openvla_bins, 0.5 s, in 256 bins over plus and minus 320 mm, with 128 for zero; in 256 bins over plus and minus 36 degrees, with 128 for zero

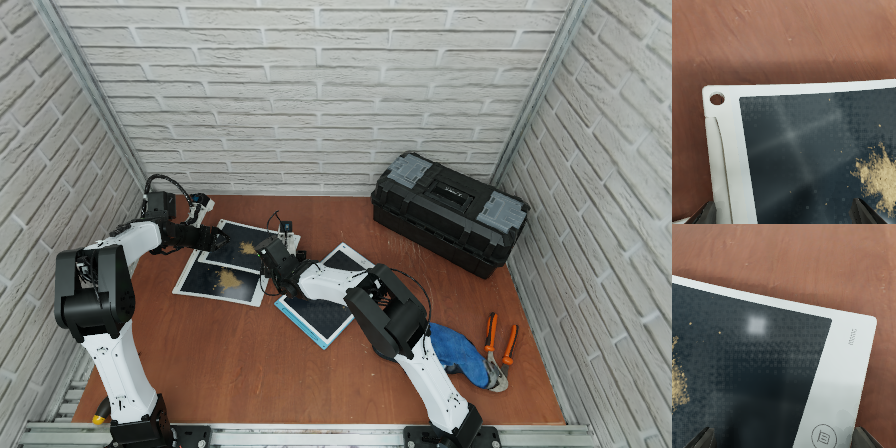R -152 91 995, -24 -19 95, 97 1 24, 70. L -342 39 1017, 45 9 89, 88 13 -46, 71. Camera 891, 1 -64 -77

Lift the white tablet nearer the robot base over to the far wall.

131 114 142 127 129 128 192 130 113 141 129 126 129 193
